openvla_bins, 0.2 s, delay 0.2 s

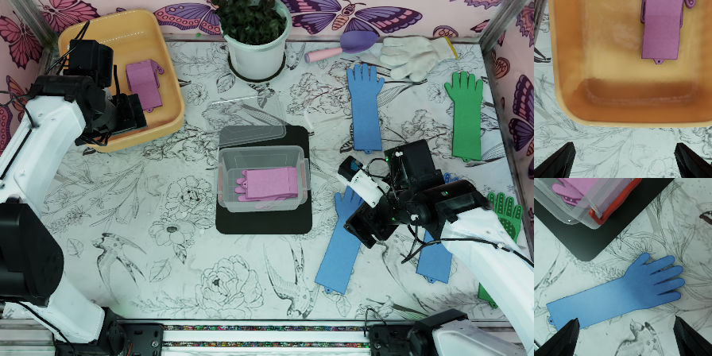R 189 65 791, -31 13 94, 67 -67 31, 86. L -314 -109 828, -15 4 99, 94 -30 15, 91. Camera 864, 1 -38 -93

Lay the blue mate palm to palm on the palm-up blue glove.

126 132 127 125 134 137 240 129 140 118 123 130 128 255
